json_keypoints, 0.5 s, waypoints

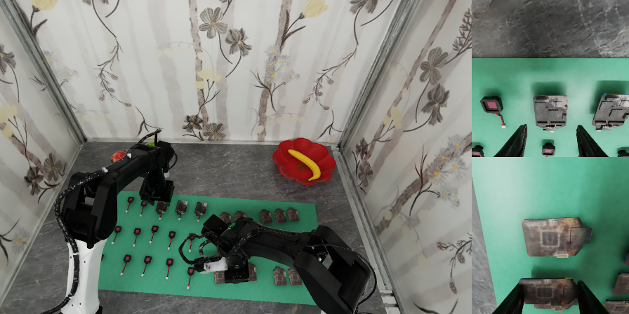R 190 -63 33, -1 -2 -100, 99 11 -1, 51. L 414 210 45, -3 1 -100, -2 -100 -1, 52. Camera -99 -41 874, 67 -1 -74, 3 -100 4
{"right": {"points": [191.2, -60.0, 152.5, 154.9, -66.6, 32.8, 225.8, -58.7, 32.2]}, "left": {"points": [418.3, 208.6, 165.1, 413.4, 173.4, 44.9, 414.9, 245.7, 45.4]}}

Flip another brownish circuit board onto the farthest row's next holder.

{"right": {"points": [194.1, -89.8, 217.3, 165.9, -41.0, 107.1, 223.1, -59.3, 101.0]}, "left": {"points": [337.6, 226.4, 229.5, 358.1, 139.8, 133.8, 378.7, 237.1, 105.9]}}
